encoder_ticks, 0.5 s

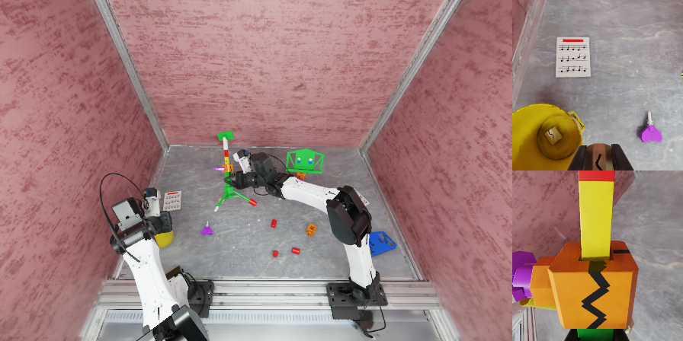R joints 44 122 92 5 -27 31, 379 172 189, 26 88 -40, 63 -47 -62, 20. L joints 37 46 41 -50 22 20, 214 387 176, 66 2 -75, 14 -99 9, 20. Camera -120 75 863, 63 -2 -78, 0 -100 3
2549,3433,3096,2100,1740,2404,20,2465,2569,2519,1481,2304,2275,20

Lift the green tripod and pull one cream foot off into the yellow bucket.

2549,3432,3096,2100,1740,2404,1,2520,2687,2572,1474,2237,2326,7
